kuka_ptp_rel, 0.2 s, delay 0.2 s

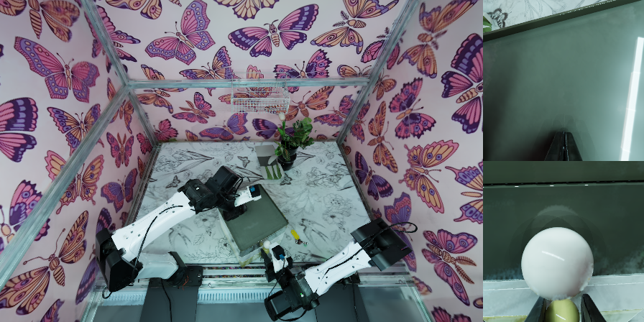R joints 114 84 33 -30 76 81, 62 -45 120, 86 43 -27, 44 -90 -1, 32. L joints -48 72 69 -54 16 26, 178 37 223, 14 -57 -81, -98 -21 -1, 0. Camera -153 47 902, 64 0 -77, -1 -100 -1

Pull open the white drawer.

R: PTP_REL {A1 -0.19, A2 -0.16, A3 -0.24, A4 0.49, A5 0.12, A6 -0.48}
R: GRIP(24.0)
L: PTP_REL {A1 -0.05, A2 -0.03, A3 -0.06, A4 0.13, A5 -0.01, A6 0.00}
